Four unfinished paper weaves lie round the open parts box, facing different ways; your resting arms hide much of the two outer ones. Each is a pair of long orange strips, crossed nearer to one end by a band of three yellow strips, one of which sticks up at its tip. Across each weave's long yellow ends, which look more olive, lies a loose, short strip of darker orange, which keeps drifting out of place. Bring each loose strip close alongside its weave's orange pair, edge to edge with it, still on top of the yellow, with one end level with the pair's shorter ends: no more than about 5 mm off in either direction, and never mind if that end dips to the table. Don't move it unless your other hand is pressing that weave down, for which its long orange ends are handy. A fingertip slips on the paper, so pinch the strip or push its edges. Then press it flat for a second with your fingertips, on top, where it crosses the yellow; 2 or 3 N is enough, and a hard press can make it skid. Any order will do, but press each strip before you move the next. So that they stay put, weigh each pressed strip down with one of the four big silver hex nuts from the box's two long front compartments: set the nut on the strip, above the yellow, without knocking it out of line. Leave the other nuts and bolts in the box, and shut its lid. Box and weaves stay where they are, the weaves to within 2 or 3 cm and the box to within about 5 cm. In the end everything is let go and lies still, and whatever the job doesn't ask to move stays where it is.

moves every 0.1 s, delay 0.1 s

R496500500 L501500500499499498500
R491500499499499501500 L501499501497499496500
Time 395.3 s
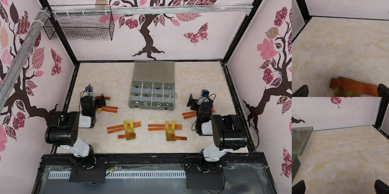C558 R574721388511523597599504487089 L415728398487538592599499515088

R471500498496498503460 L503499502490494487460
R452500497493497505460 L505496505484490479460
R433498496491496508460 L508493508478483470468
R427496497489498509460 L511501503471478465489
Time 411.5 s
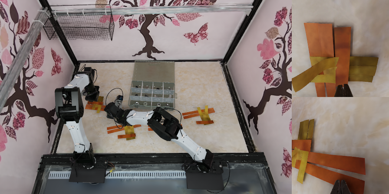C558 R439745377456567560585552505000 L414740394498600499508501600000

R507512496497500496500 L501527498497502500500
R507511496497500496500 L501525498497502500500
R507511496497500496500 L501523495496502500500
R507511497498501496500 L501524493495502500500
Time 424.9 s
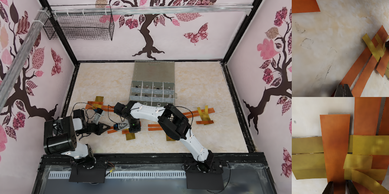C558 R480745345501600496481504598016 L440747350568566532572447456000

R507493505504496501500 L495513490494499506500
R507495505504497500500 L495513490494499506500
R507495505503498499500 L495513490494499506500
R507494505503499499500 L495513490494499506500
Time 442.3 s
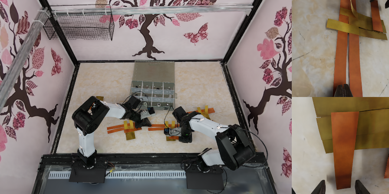C558 R550744331500600499510501600037 L502747352574566487508472404000

R499509503500500500500 L491515497497497506500
R501508499 L491515497497497506500
R501506498 L491515497497497507500
R501504498 L491515497496497507500
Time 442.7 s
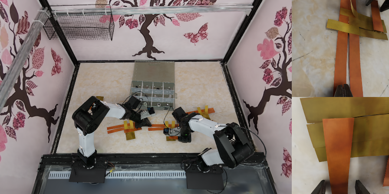C558 R550746331500600500510500600037 L502747352574566487508472404000

R501502499 L491515497496497507500
R501502500 L492514496496498506500
R501502500 L492514496497498506500
R501502500 L492513497497498506500
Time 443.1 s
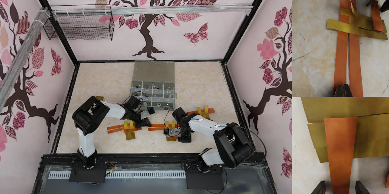C558 R550746331500600500510500600037 L503747352574565487508472404000

R501502500498500500473 L492513497497498506500
R501502500498500500473 L492513496497498506500
R500502497498500500484 L492513497497498506500
R500499496498500500494 L492513497497498506500
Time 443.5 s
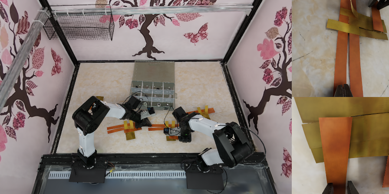C558 R550746332500600501510500599016 L503747352574565487508472404000

R500499496498500500494 L492513496497498506500
R500499496498500500494 L492513496497498506500
R500499496498500500504 L492513497497498506500
R500499496 L491513496497498506500
R500499496 L491513496497498506500
R500499496 L492513496497498506500
R500499496 L491513496497498506500
R500499496 L491513496497498506500
R500499497 L491514496497498506500
L491514496497498506500
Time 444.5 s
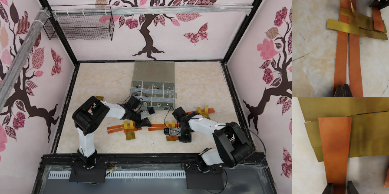C558 R550746331500600499510501599016 L503747352574565487508472404000

L491514496497498506500
R499499501 L491514496496498506500
R498499502 L491514496496498506500
R498499503 L491514496497498506500
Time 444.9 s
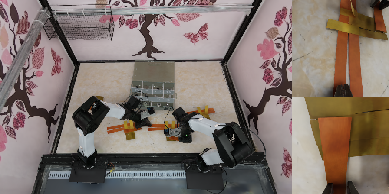C558 R550746330500600498510502599016 L503747352575565487508472404000

R498499503 L491513496497498506500
R499499504 L491513496497498506500
R499499504 L491514496497498507500
R498497504 L491514496497498507500
R497495505 L491513497497498506500
R496488506503500501500 L491513497497498506500
R497483505 L491513497497498506500
